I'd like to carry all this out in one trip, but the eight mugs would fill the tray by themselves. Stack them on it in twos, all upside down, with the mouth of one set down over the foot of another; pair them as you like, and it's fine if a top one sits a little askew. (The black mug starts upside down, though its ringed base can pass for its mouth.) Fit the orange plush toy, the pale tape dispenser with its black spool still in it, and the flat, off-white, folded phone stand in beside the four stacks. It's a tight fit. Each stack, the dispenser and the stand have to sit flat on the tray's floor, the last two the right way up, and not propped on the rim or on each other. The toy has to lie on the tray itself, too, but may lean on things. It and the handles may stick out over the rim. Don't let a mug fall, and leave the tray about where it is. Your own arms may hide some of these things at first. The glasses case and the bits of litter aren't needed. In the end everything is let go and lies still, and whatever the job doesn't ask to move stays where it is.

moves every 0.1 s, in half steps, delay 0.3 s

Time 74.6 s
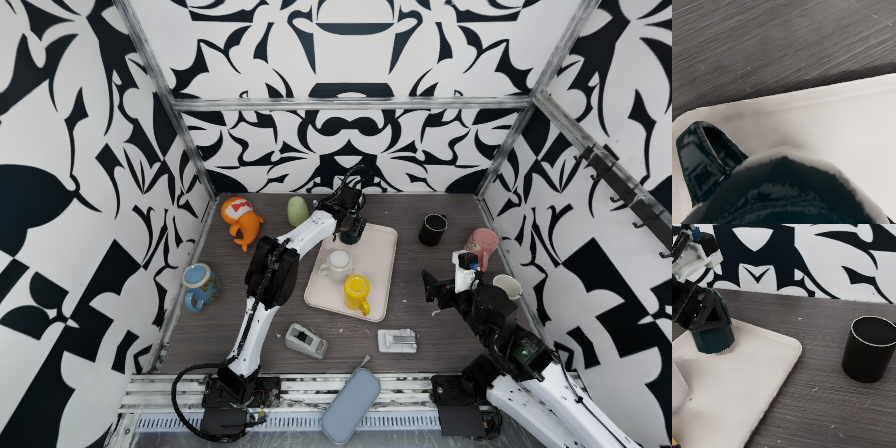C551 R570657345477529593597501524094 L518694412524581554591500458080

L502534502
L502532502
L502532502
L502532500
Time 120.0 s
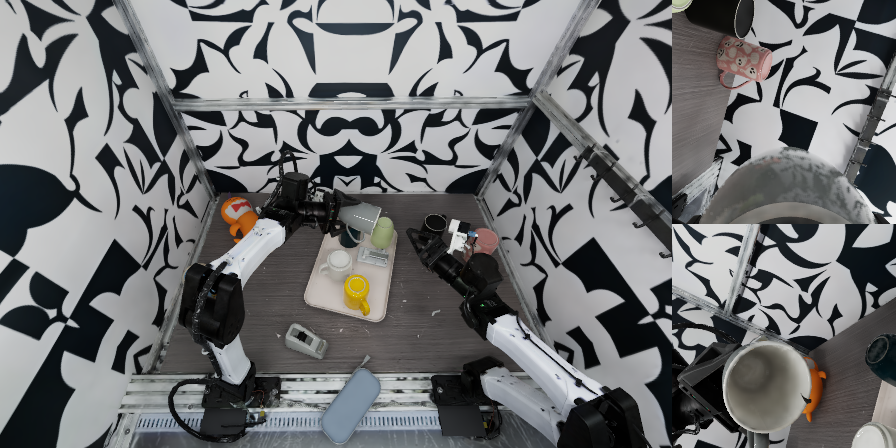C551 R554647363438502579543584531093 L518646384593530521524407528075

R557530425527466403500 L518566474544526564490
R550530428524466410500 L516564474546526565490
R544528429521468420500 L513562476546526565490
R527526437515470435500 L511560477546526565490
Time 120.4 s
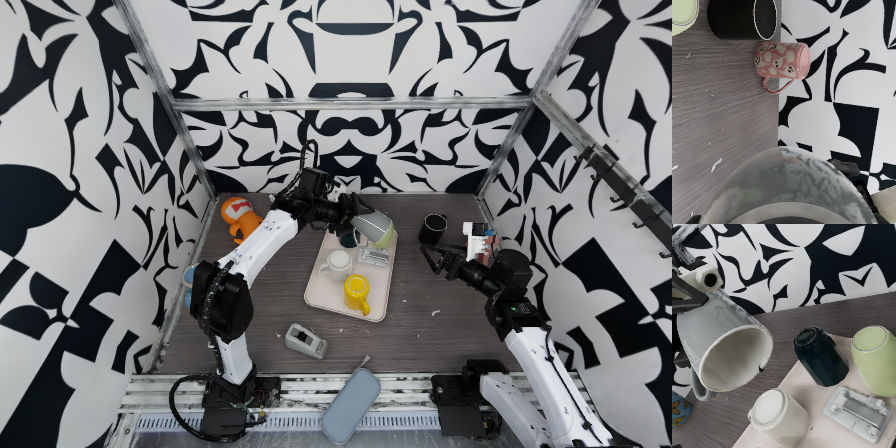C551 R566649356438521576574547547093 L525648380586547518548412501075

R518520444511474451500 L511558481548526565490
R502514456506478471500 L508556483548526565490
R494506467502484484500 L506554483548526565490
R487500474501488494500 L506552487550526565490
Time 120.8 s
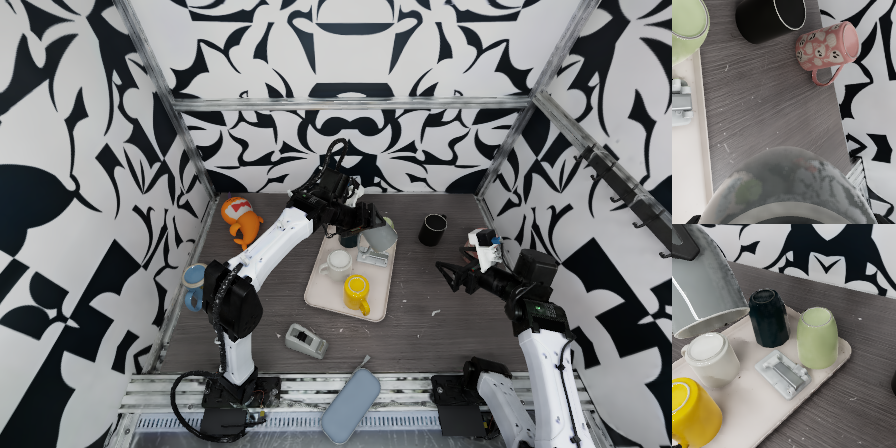C551 R576652350443536574581509558093 L531652376574564521567431473075

R489494480500492500500 L506550489550526565490
R490490485500494502500 L503546494546522561490
R492488487499496504500 L498540498543520556490
R493490489 L492534503536514547490
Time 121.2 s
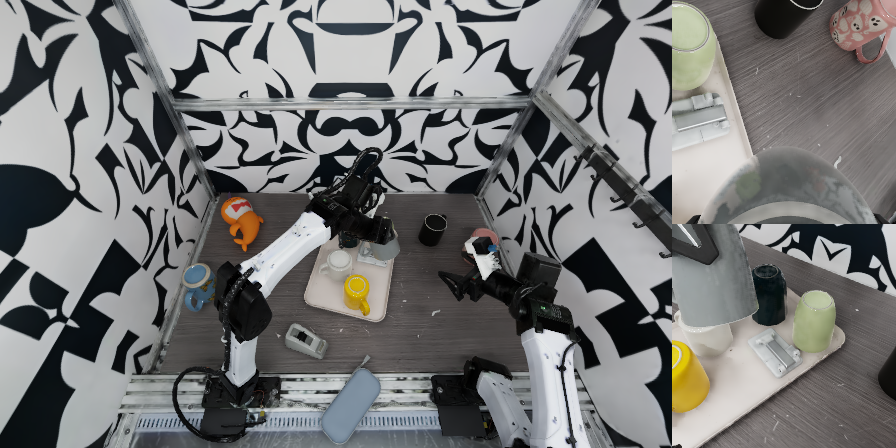C551 R577654347443541571578499563093 L537656371560575529576460448075

R495494491 L487530506529510540490
R499496496 L485524510520504529490
L483522510511500522490
L485520510508500517490
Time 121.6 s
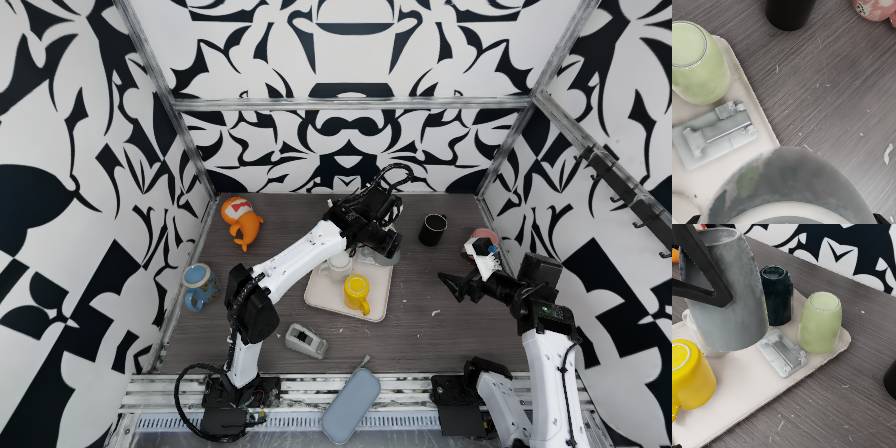C551 R576653345441541570576499565093 L540659368548579538574487434075

L485520506504498515490
L487520504502498514490
L487520504502498512490
L490518503501500510490
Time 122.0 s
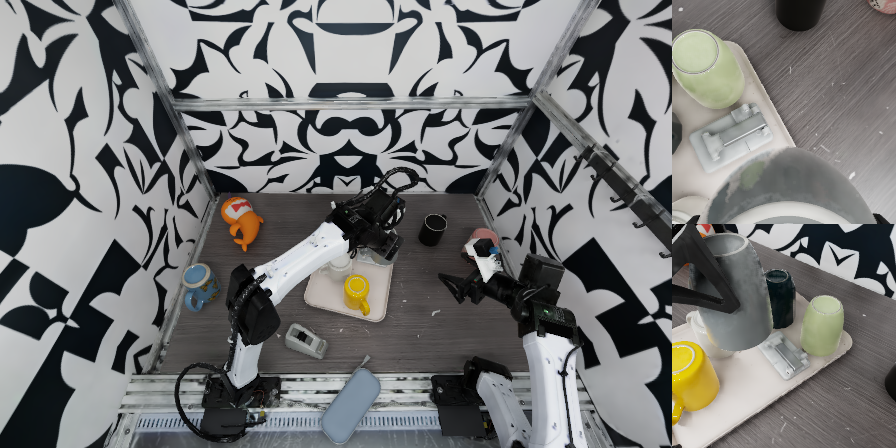C551 R576652344441540570576499565093 L540660369544579542573495432075

L492512501501500508490
L496510497
L498508498
L500506498
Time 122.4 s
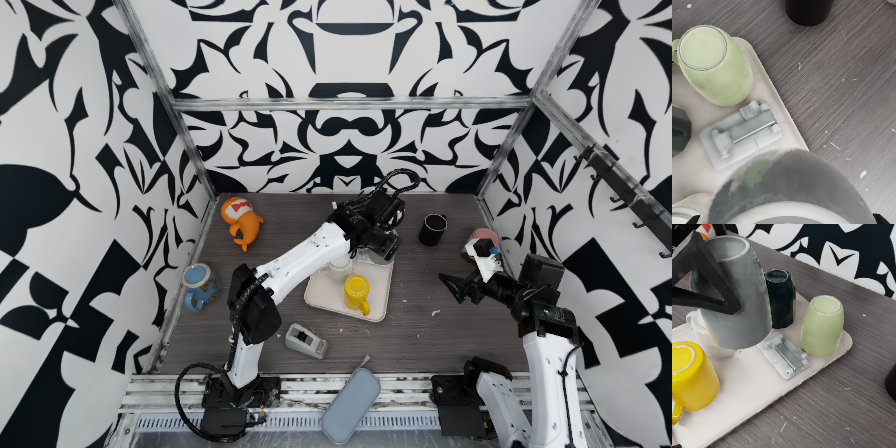C551 R576652344441540570576499565093 L539661370541580543574498433075

hold
hold
hold
L500526500
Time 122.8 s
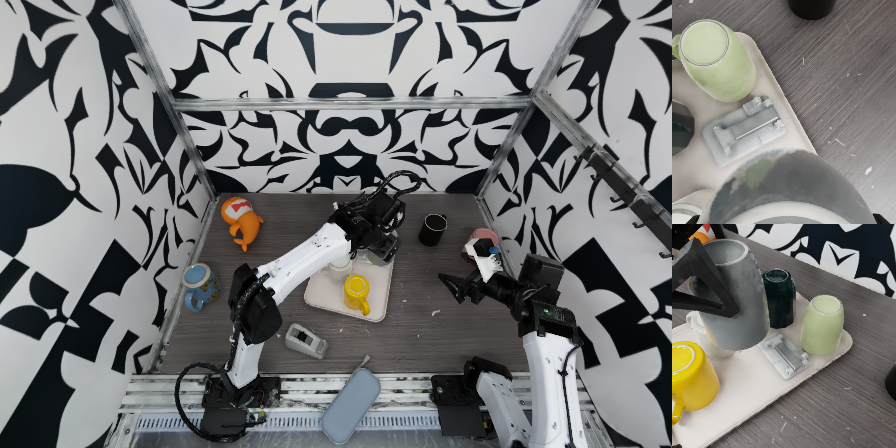C551 R576652344441540570576499565093 L538662370539581543574500432075

L498550502
L498572502
L499564504503498494490
L509542511508498489490
L512526516510498485490
L514520518512498484490
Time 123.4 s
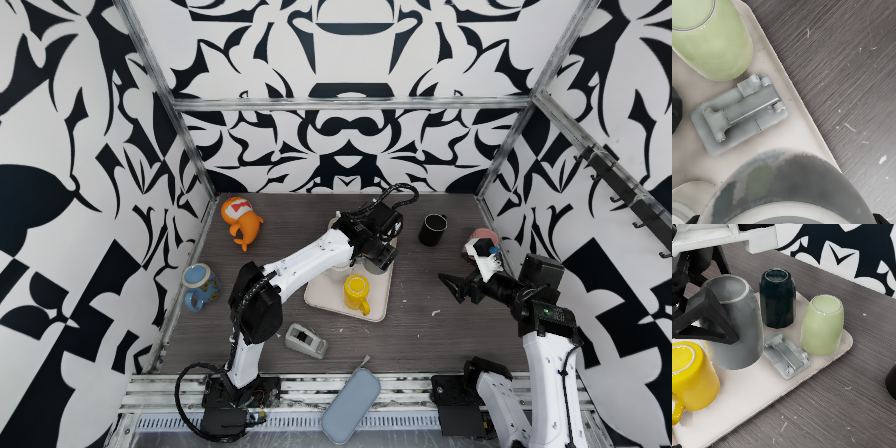C551 R576652344441540570576499565093 L537675368535585539574501432075

L514526516510498483490
L510530514510498485490
L512528514508498487490
L512512514508498487490
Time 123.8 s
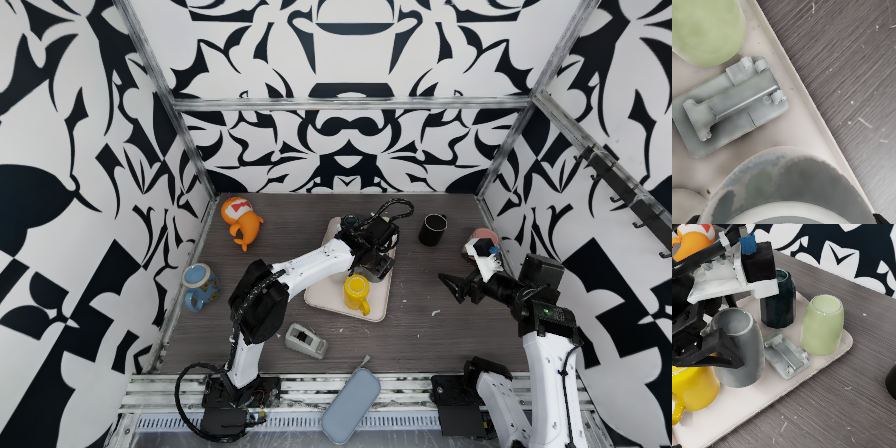C551 R576652344441540570576499565093 L537685368535585539574501432075

L514512514508498489490
L511518512505498491490
L507526509503498492490
L505528509503498494490
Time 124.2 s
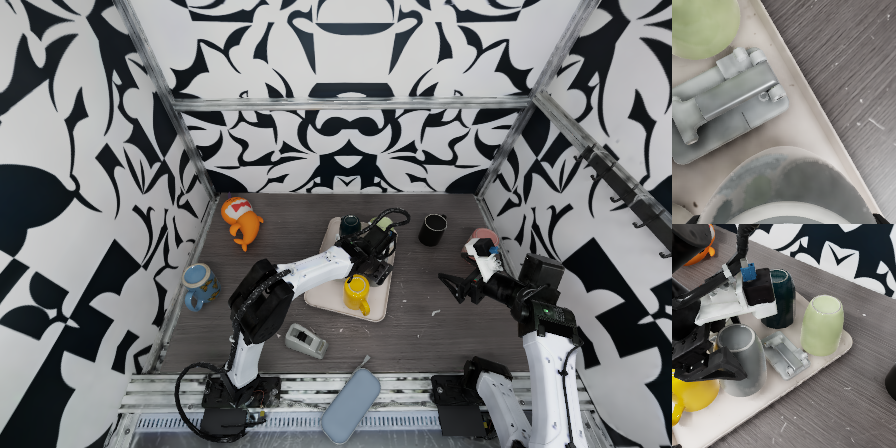C551 R576652344441540570576499565093 L537693368536584540573501432075

L505520509501498494490
L503514506501498494490
L503512506503498494490
L501516504501498494490
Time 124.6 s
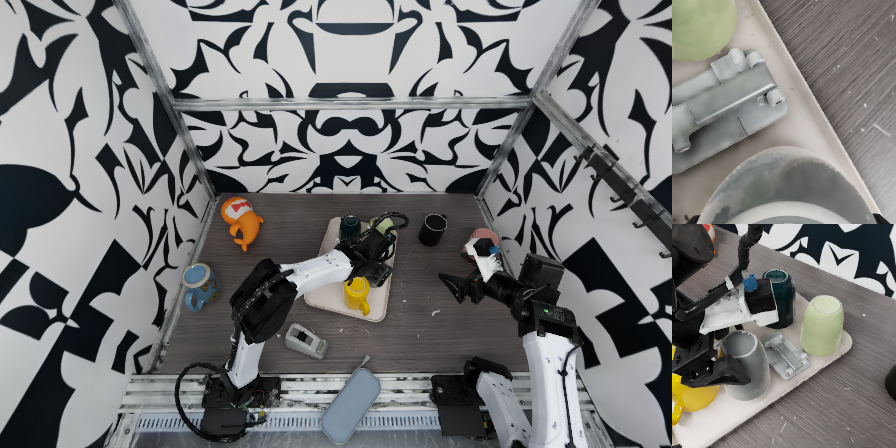C551 R576652345441540570576499565093 L538696369538583542573501432075

L501520504
L501520506
L503514505
L501508504
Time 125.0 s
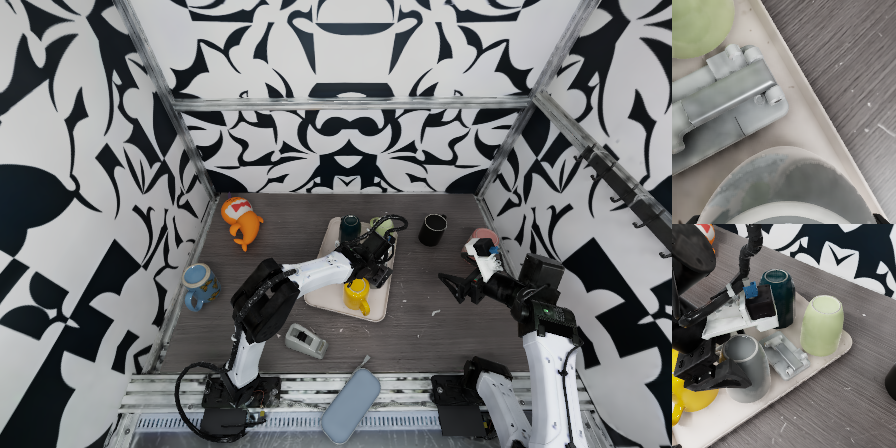C551 R576652345441540570576499565093 L538698369538582542573501432075

L501504504
L501504504
L502504502
hold
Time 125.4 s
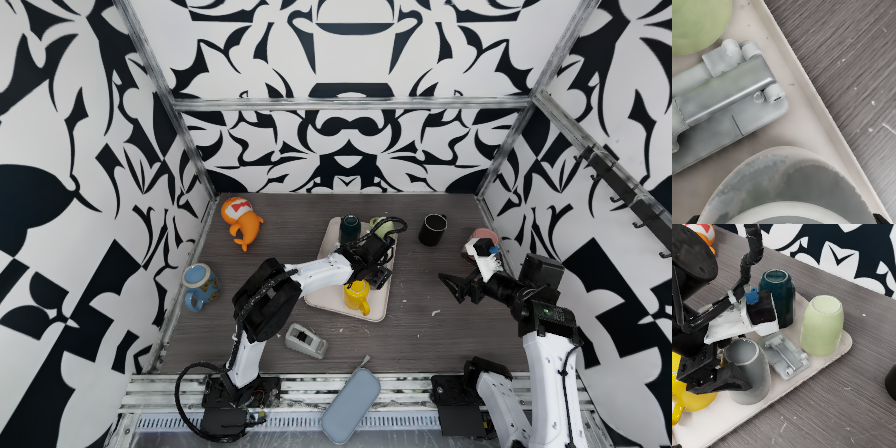C551 R576652345441540570576499565093 L538700369538582542573501432075

hold
hold
hold
hold
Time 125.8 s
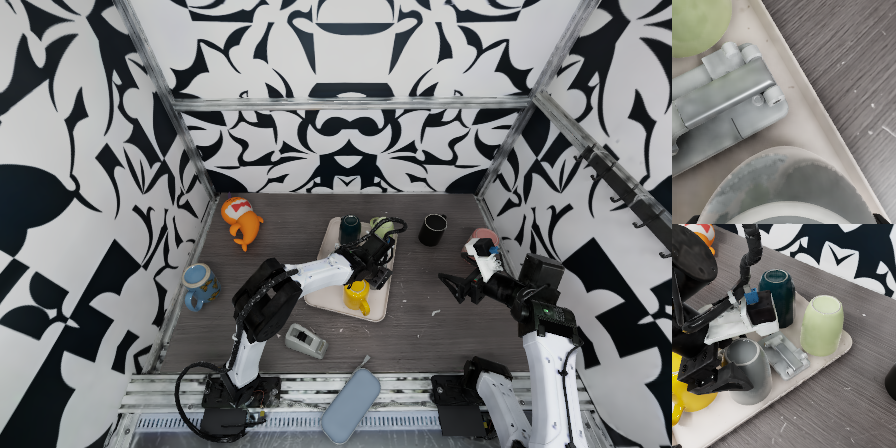C551 R576652345441540570576499565093 L538700369539582543573501432075

hold
L498502500500500500514
L498502500500500500514
L498502500500500500513
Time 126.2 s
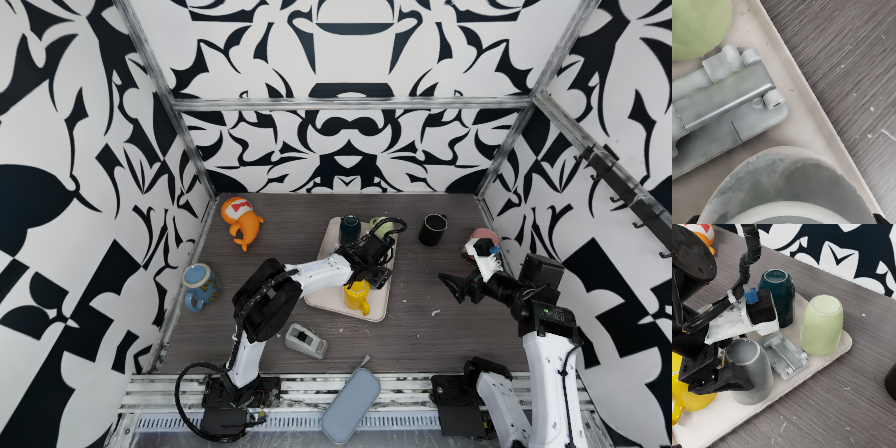C551 R576652345441540570576499565093 L538700369539581543574500432075

L493506495
L476482481495500505500
L464454467495500505500
R472514510493498495500 L450418453
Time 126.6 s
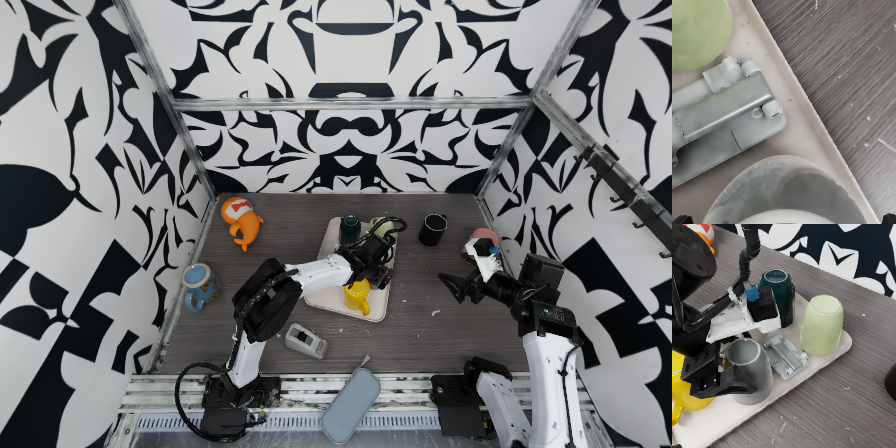C551 R576652345441540570576499565093 L539700370541580545574500432088

R447526521487494488500 L443388444
R415544535480490481500 L415402458
R408554550477496475500 L385436472495498505500
R407556560478502471500 L355482494492498511500
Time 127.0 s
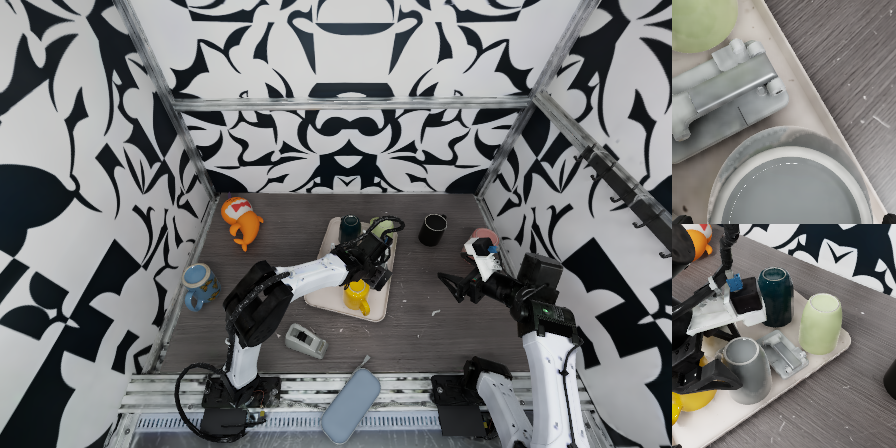C551 R574653345440542569575499566093 L535694366540580544574500433088

R408544568482504469500 L345504511492498513500
R408532570488506470500 L351508514492502511500
R406526570492502473500 L359502513495508509500
R400528565490500472500 L365498512495510507500
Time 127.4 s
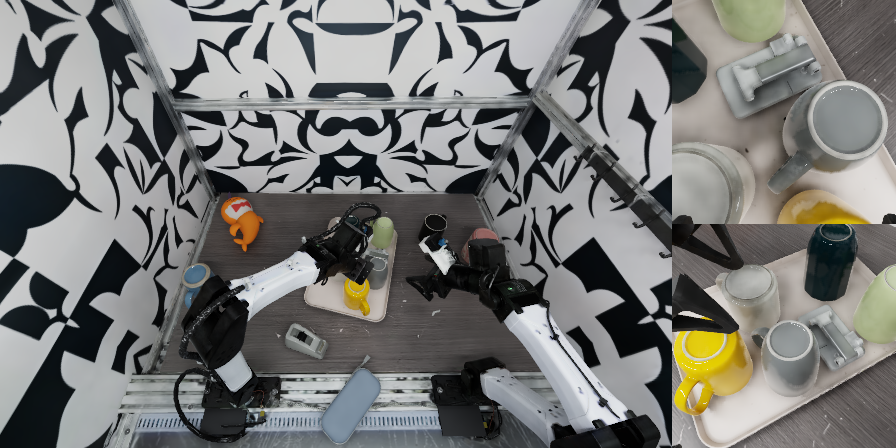C551 R557663348438558553566503575093 L521681365541579546576498436088

R397534561488498472500 L367496512497512508500
R396538554484494472500 L369498511495514505500
R397544545480492471500 L372500509495514505500
R410542536479494473500 L373500511495516505500
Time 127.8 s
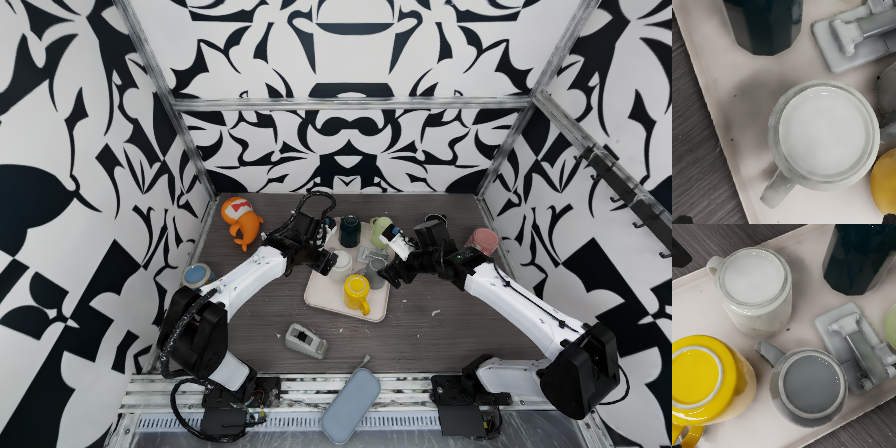C551 R538673360449575541563501578093 L492682372534582546581499441088

R422542524479494473500 L379498514495516505500
R446534509483494477500 L384494525495516503491
R462528501484494482500 L387496533495516503491
R485518490488496486500 L386500535494516501489
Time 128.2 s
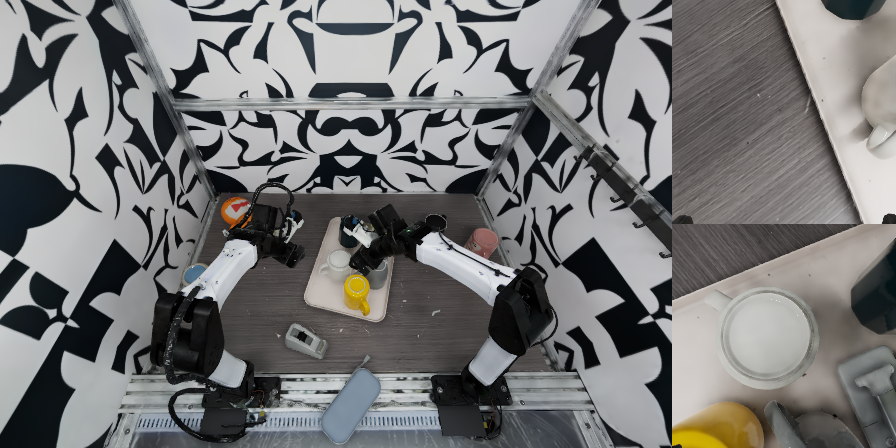C551 R519680370457585531559500581093 L467683378531583546583500444088

R496510487491498489500 L388502535492516501493
R500506484495498491500 L390500536492516501490
R498504486497498494500 L392500536492514499493
R496504487 L393500532492514499490
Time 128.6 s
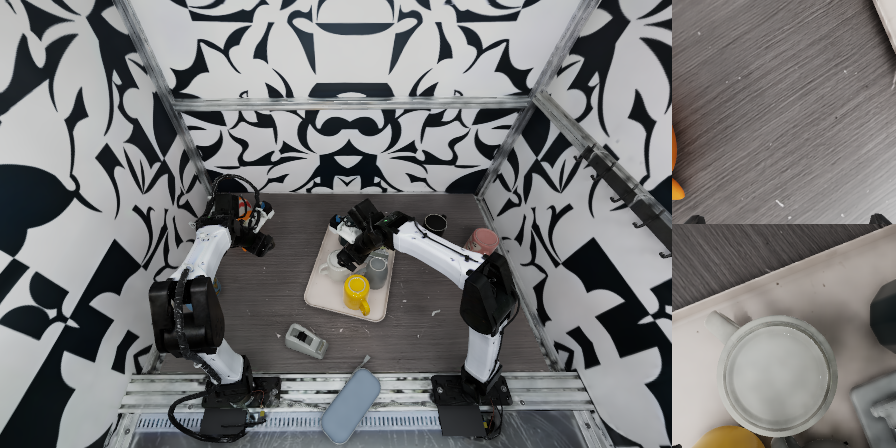C551 R513684373462589526557501582093 L444682386528584546584502445075

R494504487 L393502532492512497493
R495502491 L406504526490512497492
R497502495 L419506519489512494495
L446506509489512492495
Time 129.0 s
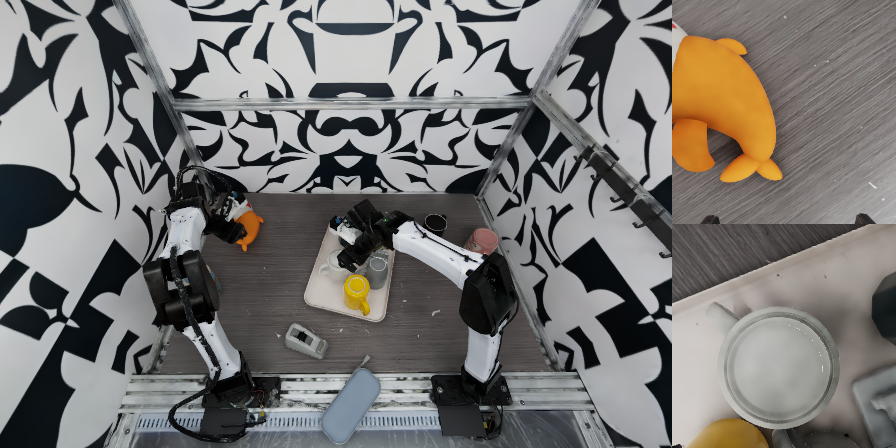C551 R513684371464590525557500582093 L421682396526585546584504446062

L466506501489512492500
L496508487489510490500
L512506484491510491500
L521508483491508491500
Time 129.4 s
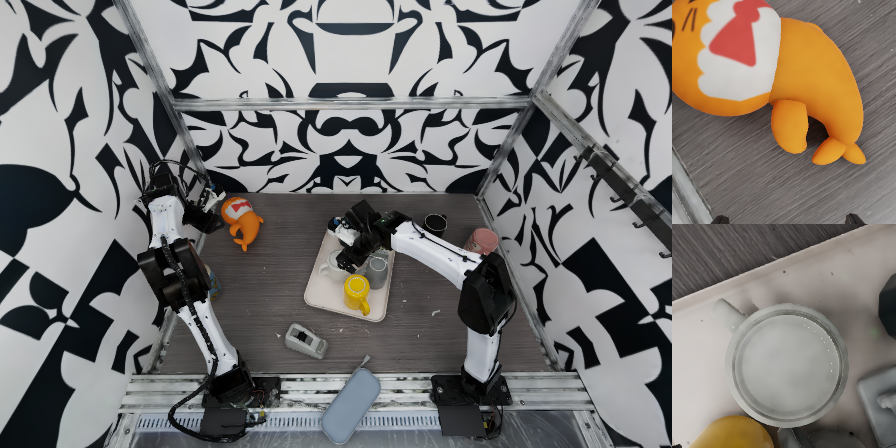C551 R513684371465591524557500582093 L403681403524585546584506446054

L520506487493508491500
L518504488493506491500
L517504490495506493500
L513504492495506493500
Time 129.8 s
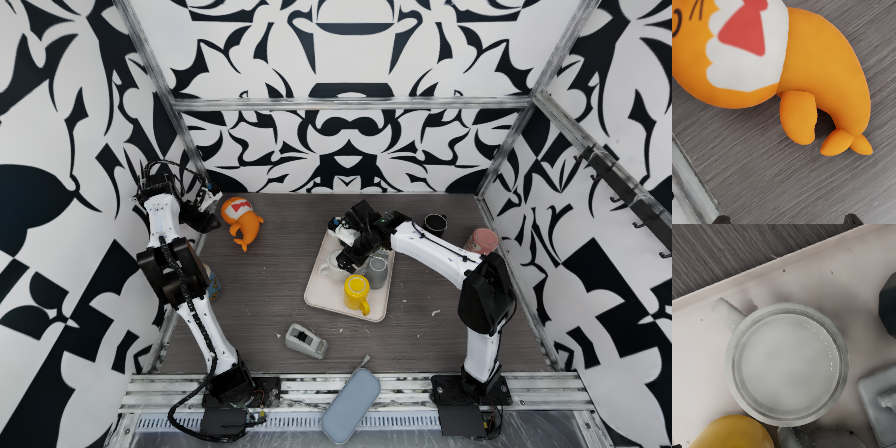C551 R513684371465591524557500582093 L402682403526586544583504444054

L511506493497504495500
L506504497
L504502499
hold
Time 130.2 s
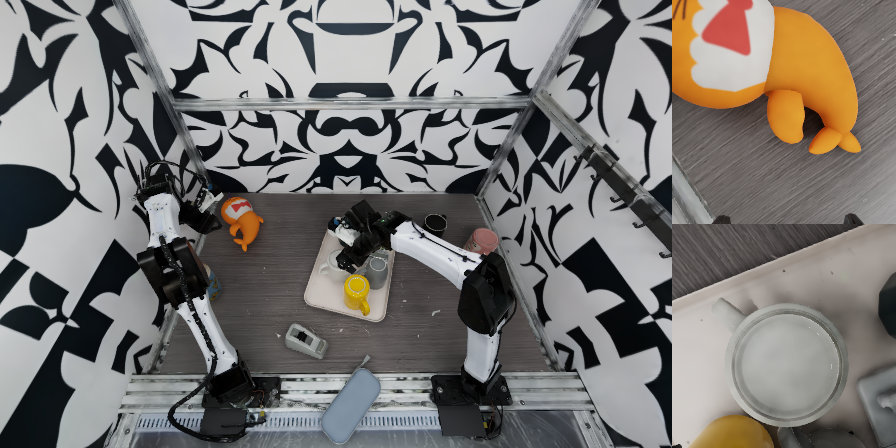C551 R513684371465591524557500582093 L403682402529586542582501442054

hold
hold
R491522507
R482544514500500502500
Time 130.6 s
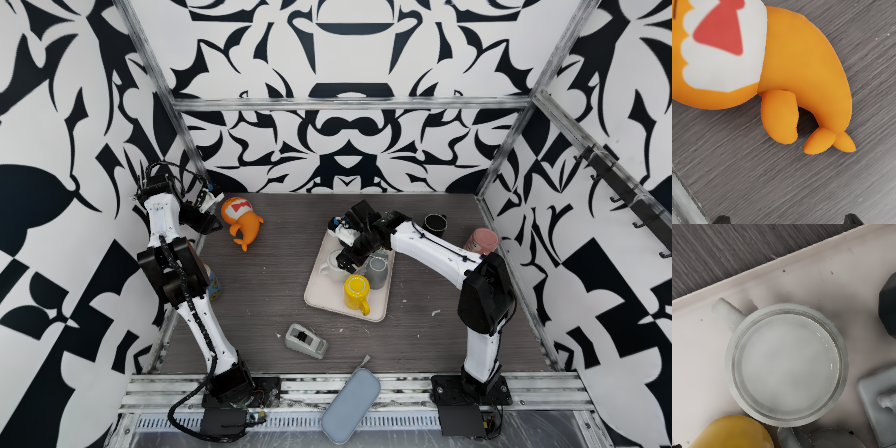C551 R513684371465591524557500582093 L404682401530586541581500442054

R475564519
R475570519
R482554512
R485546508
R487538506
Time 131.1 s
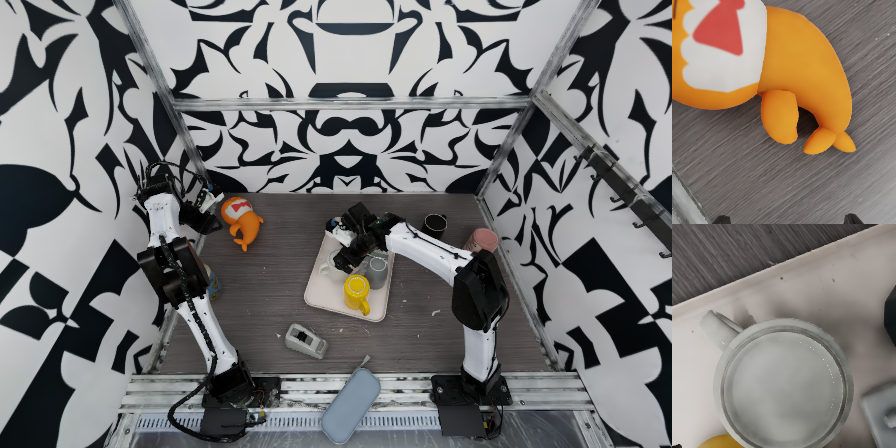C551 R510690373465591524557500582093 L404682401530586541581500442054

R487540504
R492542503
R496536499
R498530498
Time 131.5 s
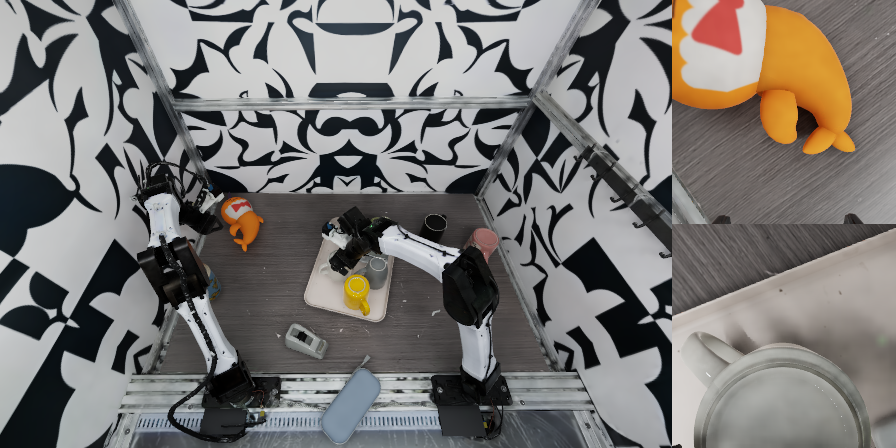C551 R508695375464590524557500582093 L404682401530586541581500442054

R498528498
R498530498
R498534498
R498534498
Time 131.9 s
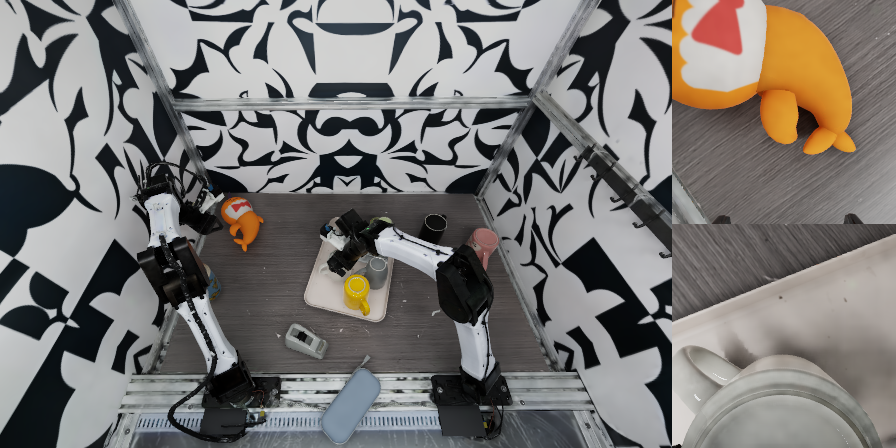C551 R506699376464590524557500582093 L404682401530586541581500442054

R499528496
R501522494
R503516492
R505514493
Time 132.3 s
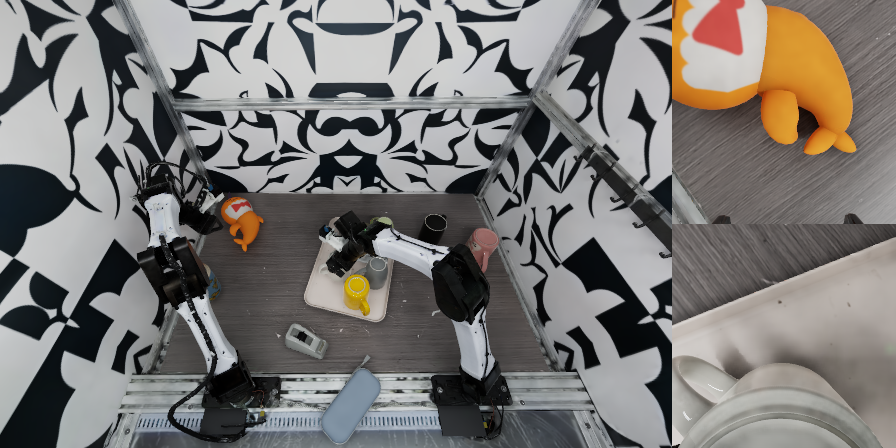C551 R505702377464590524557501582093 L404682401530586541581500442054

R505516493
R505512493
R503506496
hold
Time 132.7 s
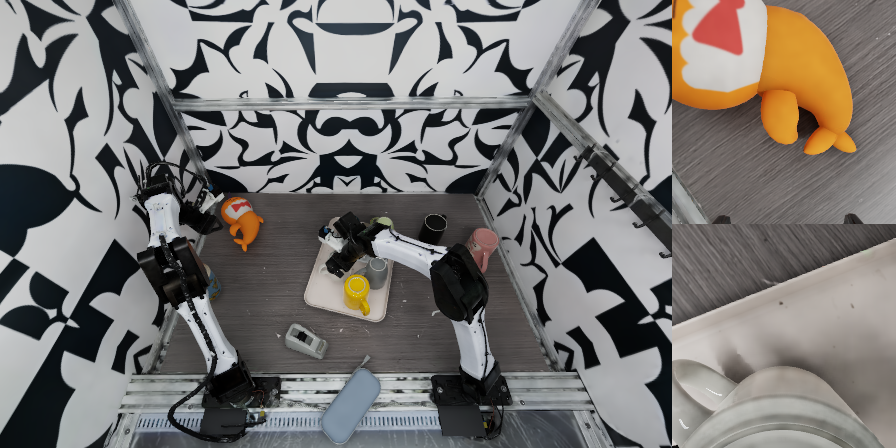C551 R505703377464590524557501582093 L404682401530586541581500442054

hold
hold
R500500500500498500460
R500500500500498500460
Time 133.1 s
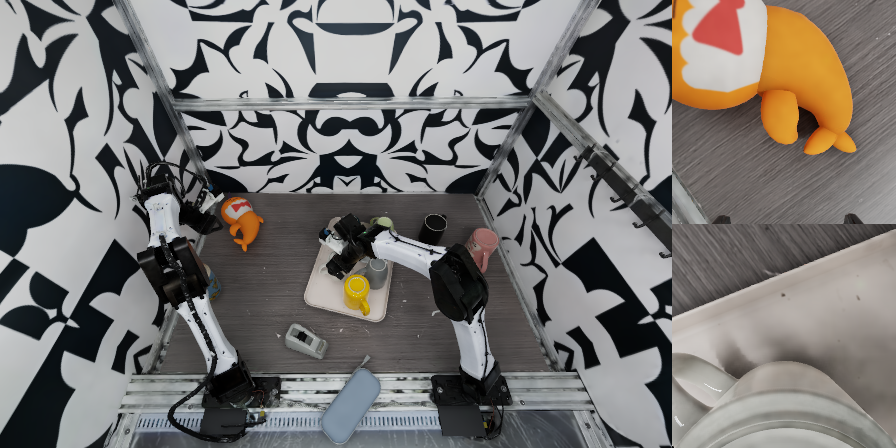C551 R505704376464590524557501582093 L404682401530586541581500442054

R502500500502500500460
R502500500502500500460
R500498500500498500460
hold
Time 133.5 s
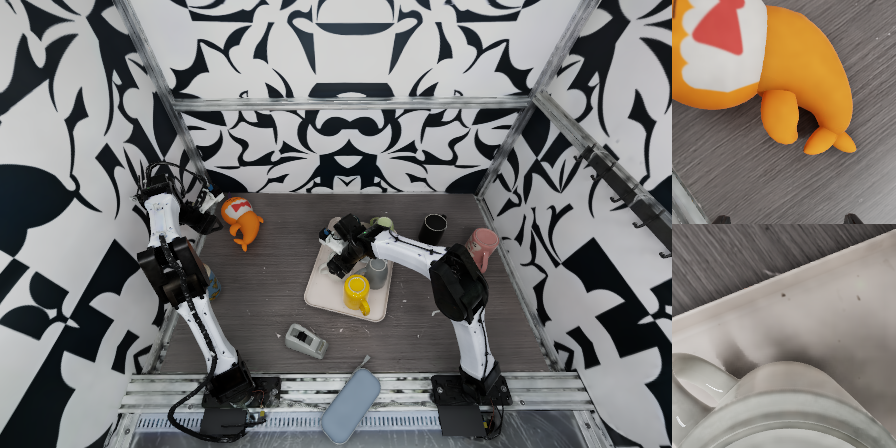C551 R505704376464590524557501582083 L404682401530586541581500442054

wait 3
R497464506504500503490
R493430509507500507490
R493388509507500507490
R491344509507500507490
R494310511511500510490
R501300506511500512490
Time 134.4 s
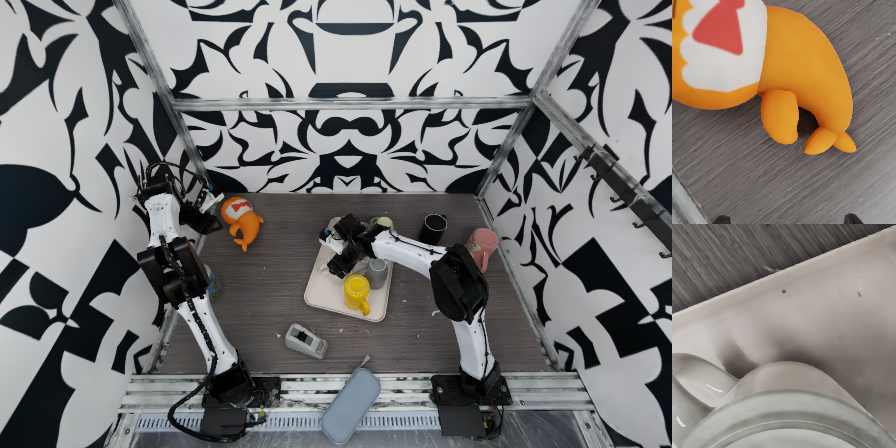C551 R506703376466591522557501582083 L404682401530586541581500442054

R542324488507506507490
R576342472502510502490
R612370461500514500490
R632384465504518503490
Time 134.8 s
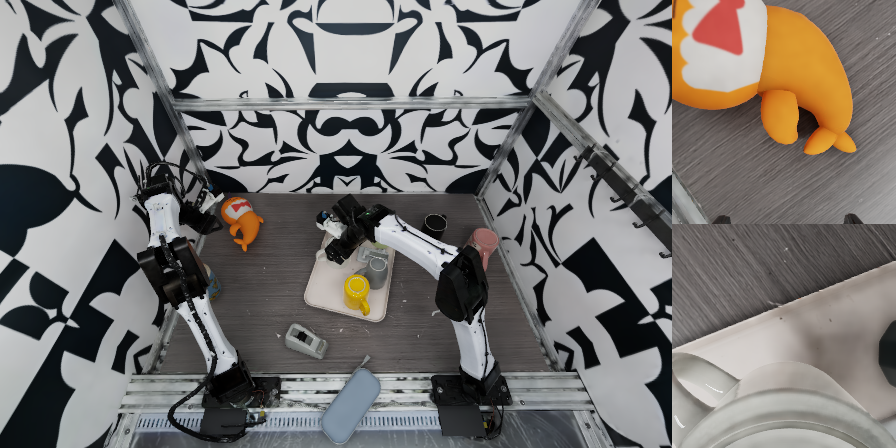C551 R504684378464590524557501582083 L404682401530586541581500442054

R629418471507520505490
R617456470507518505490
R586480479507512505490
R557488494509508507490
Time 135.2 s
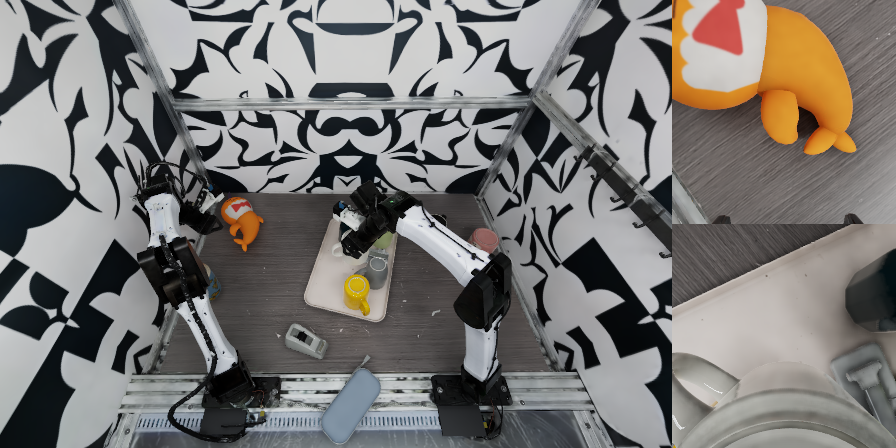C551 R520670372468592524562501578083 L404682401530586541581500442054

R525472511515504510490
R504458517518502513490
R494448517520500515490
R494446515518500513490
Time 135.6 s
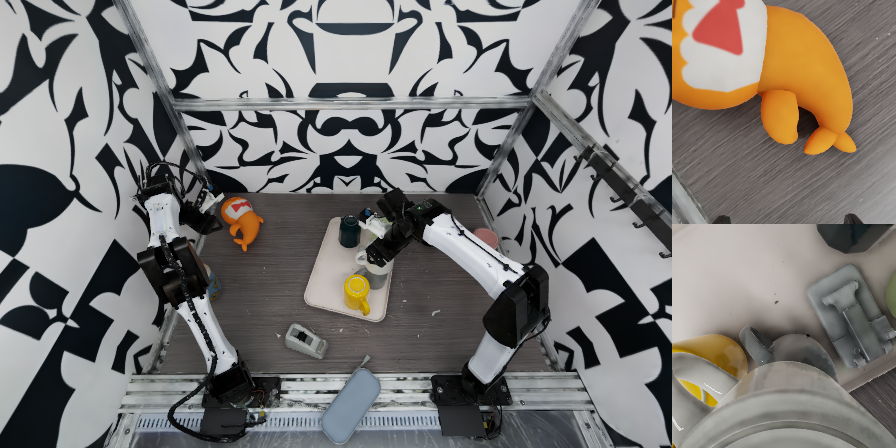C551 R535673366474594521568503573083 L404682401530586541581500442054

R496448512516500512490
R496450512515500512490
R497454510515500510490
R497466510511500508490
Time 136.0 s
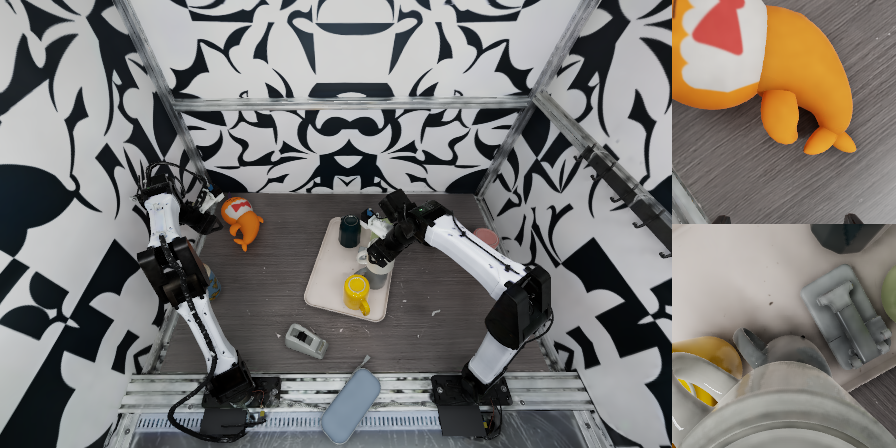C551 R536674367473593523569502573083 L404682401530586541581500442054

R495482507505498505490
R495494507
R495496505
R495498503
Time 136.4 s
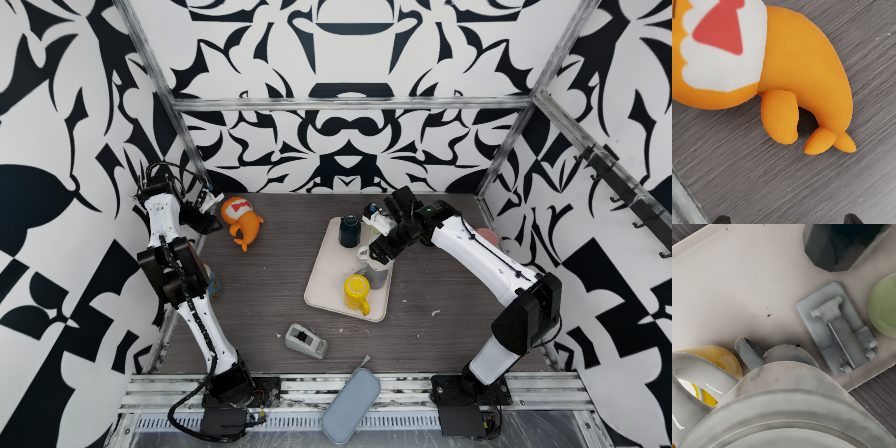C551 R536668368470591529569500573083 L404682401530586541581500442054

R496504501
R498508500
R500508500
R500508500
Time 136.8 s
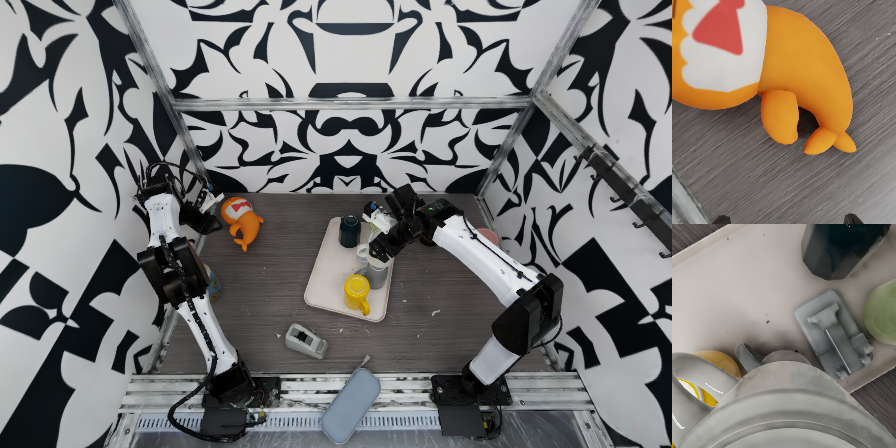C551 R535667369468590530568500573083 L404682401530586541581500442054

R500508500
R500508502
R500508500
R500506500
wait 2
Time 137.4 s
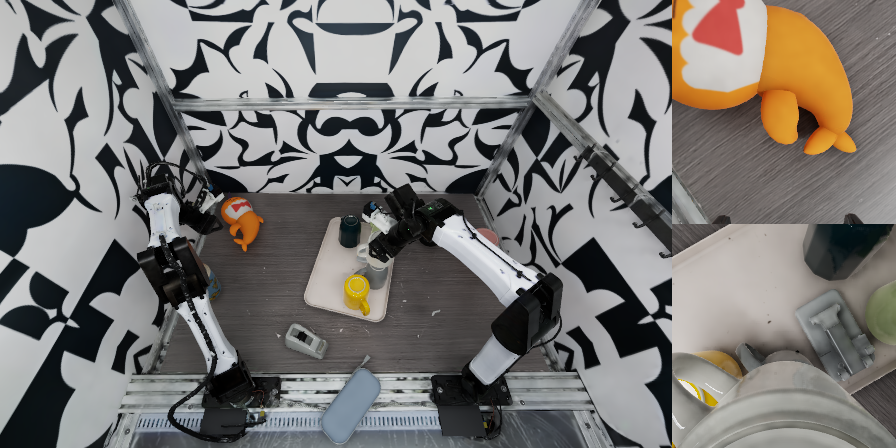C551 R535667369468590529568500573083 L404682401530586541581500442054

hold
R500522500
R500546500500502500490
R500564500
R503564496
R500538500
R497524506505502505490
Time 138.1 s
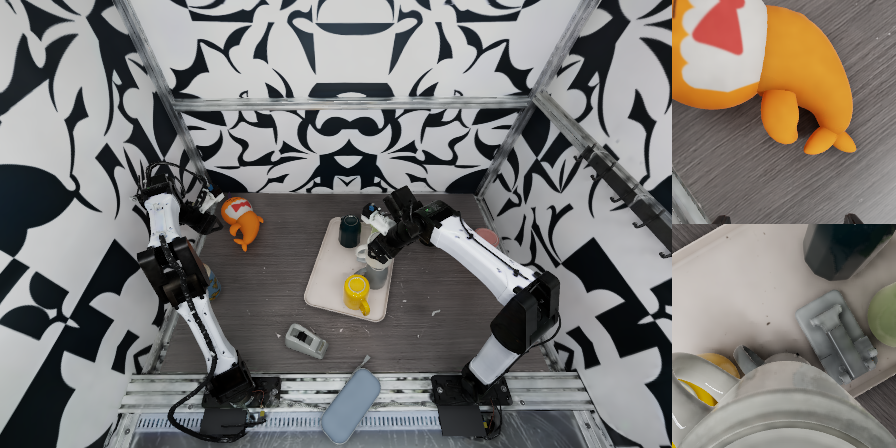C551 R535669369468590529568500573083 L404682401530586541581500442054

R497522506505502505490
R500524502
R502518498
R500514498
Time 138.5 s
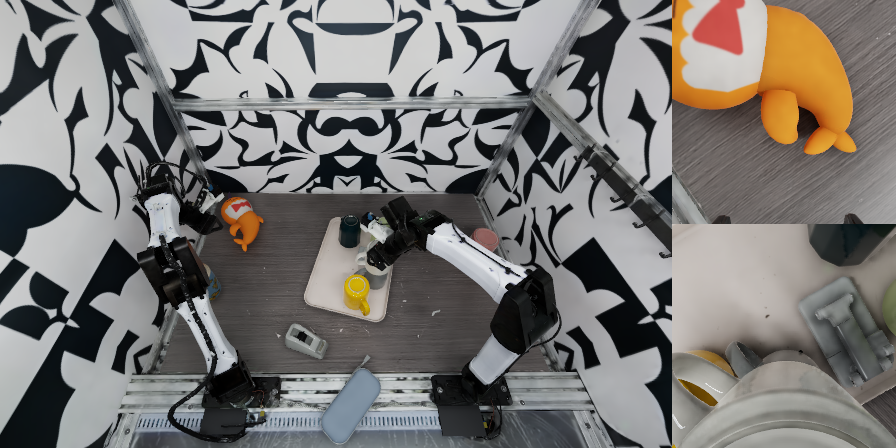C551 R535679369469591528568501573083 L404682401530586541581500442054

R501514496
R503518496
R503522494
R503520494
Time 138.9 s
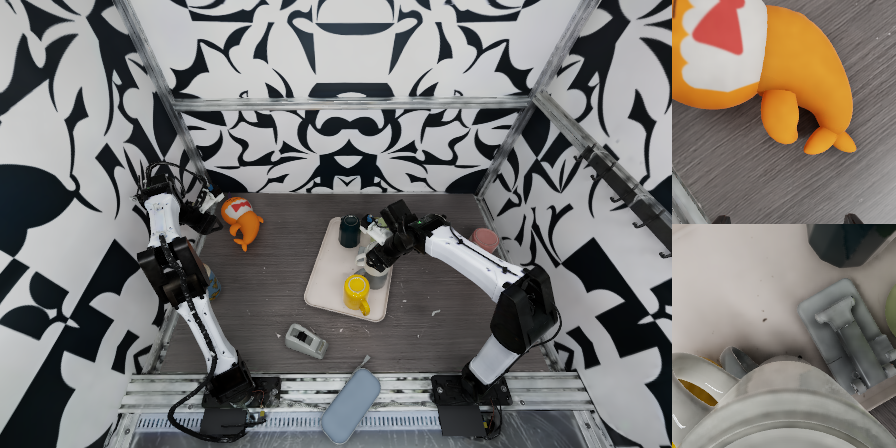C551 R535681369468590529568500573083 L404682401530586541581500442054

R503514494
R503508494
R503506494
R503504494
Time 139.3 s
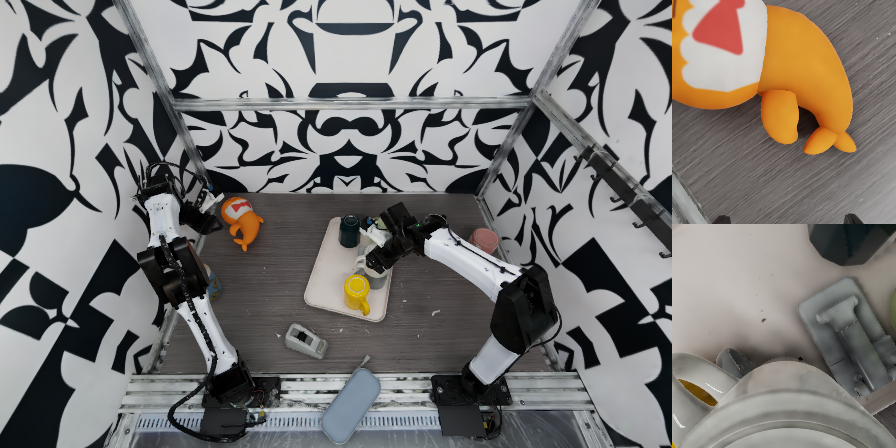C551 R535684369468590529568500573083 L404682401530586541581500442054

R503504494
R503502496
R500496498
R502494498
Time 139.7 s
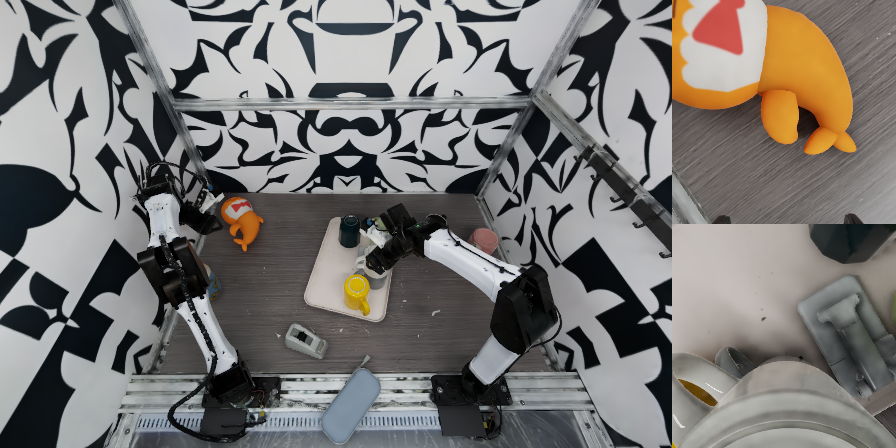C551 R535685369468590529568500573083 L404682401530586541581500442054

R502494498
R502494498
R502496498
R500496498
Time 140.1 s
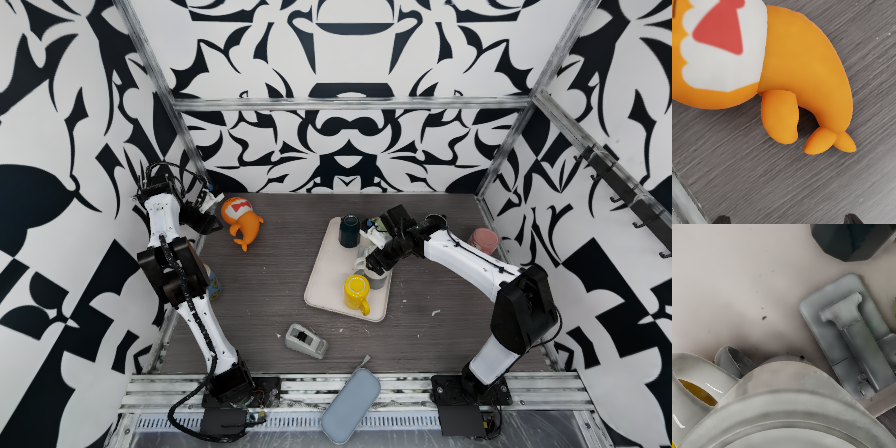C551 R535685369468590529568501573083 L404682401530586541581500442054

hold
hold
hold
hold
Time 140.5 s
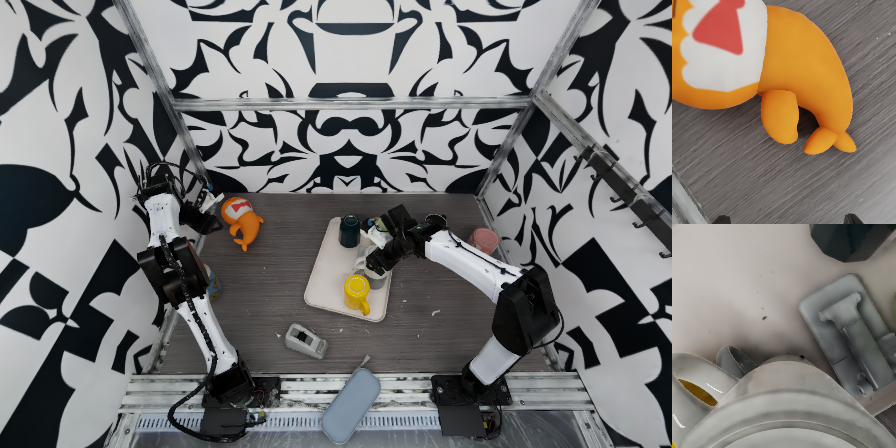C551 R535685369468590529568501573083 L404682401530586541581500442054

R500500500498500498514
R500500500498500498511
R500500500498500498510
R498502498
R508476487
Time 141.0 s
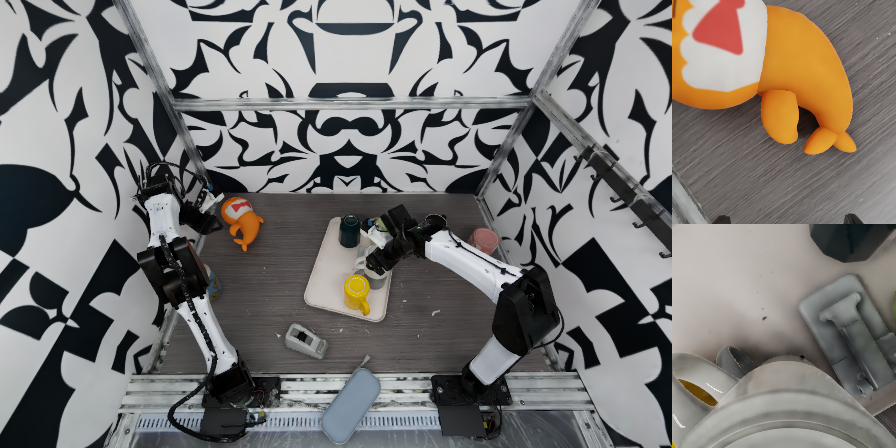C551 R535685369468590529569501573088 L404682401530586541581500442054

R517450478
R529422468
R538410457
R515436433491496495500
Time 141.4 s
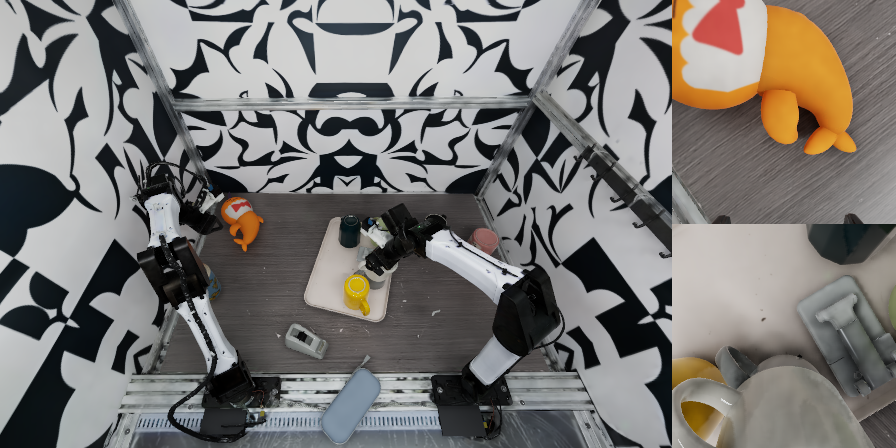C551 R535682369468590530569500573093 L404682401530586541581500442054

R489468416487490490500
R453518403484486486500
R425548401484484484500
R416560408486486484500
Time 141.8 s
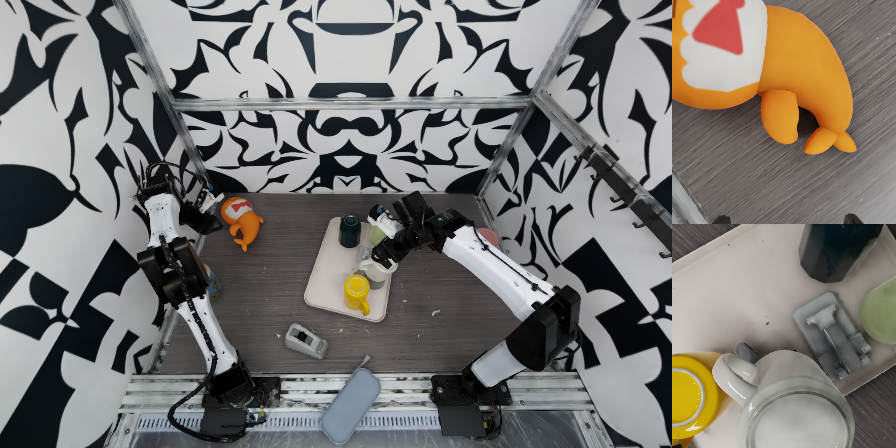C551 R537665365464587535569499573093 L404682401530586541581500442054

R419572416488490484500
R420582420488492482500
R419586424491494481500
R420584420492492483500
